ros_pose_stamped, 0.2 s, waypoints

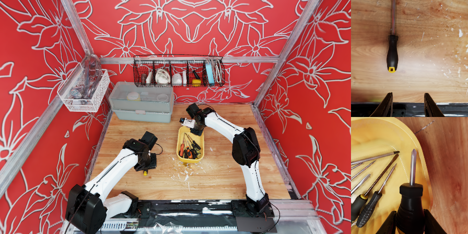R 429 -60 89, 33 0 -94, 87 -39 30, 33. L 182 217 113, 11 -6 -99, 9 -99 7, 42. Camera -142 77 892, 65 0 -76, -1 -100 0
right_pose: {position: {x: 0.4287, y: -0.0598, z: 0.0889}, orientation: {x: 0.823, y: 0.542, z: 0.140, w: 0.092}}
right_gripper: {position: 0.0330}
left_pose: {position: {x: 0.1817, y: 0.2166, z: 0.1126}, orientation: {x: 0.997, y: 0.049, z: 0.051, w: 0.034}}
left_gripper: {position: 0.0417}

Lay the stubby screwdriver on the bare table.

right_pose: {position: {x: 0.4012, y: -0.0876, z: 0.1237}, orientation: {x: 0.823, y: 0.541, z: 0.148, w: 0.093}}
right_gripper: {position: 0.0000}
left_pose: {position: {x: 0.1815, y: 0.2163, z: 0.1127}, orientation: {x: 0.997, y: 0.048, z: 0.054, w: 0.033}}
